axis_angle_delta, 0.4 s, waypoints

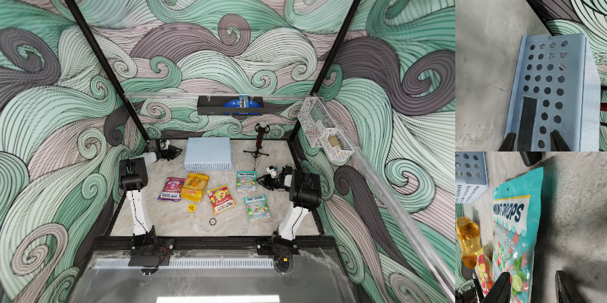R 357 -263 26, 39 75 -54, -7 -56 -83, 37. L 571 275 63, 59 -62 -52, 16 -54 83, 26. Camera -118 -49 894, 64 -1 -77, -1 -100 1

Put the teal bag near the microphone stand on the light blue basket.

right position: 0.0 0.1 -0.6; rotation: -0.88 0.44 -0.19 1.0; gripper: 3.7
left position: 0.0 0.0 0.0; gripper: 2.6
